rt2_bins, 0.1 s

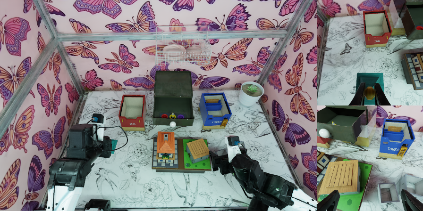R 212 -183 197, 85 21 -47, 24 -97 -2, 92. L 233 281 274, 74 -9 -66, -13 -99 -1, 13. Camera -123 71 906, 64 0 -77, -1 -100 -1

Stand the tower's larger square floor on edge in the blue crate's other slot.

0 121 141 129 130 117 135 0 128 128 128 128 128 128 236
